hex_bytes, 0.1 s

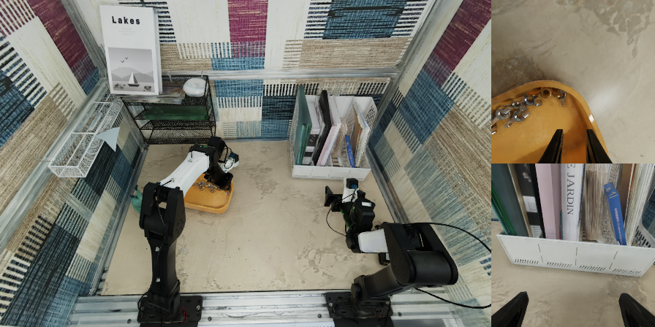R 358 781 490, 0 22 97, 100 -3 1, 89. L -92 798 518, 26 96 10, 78 -15 -60, 25. Camera 891, -1 78 62, 100 1 0

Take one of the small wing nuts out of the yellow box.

80080080080080080000080380680480A7F580FBBC
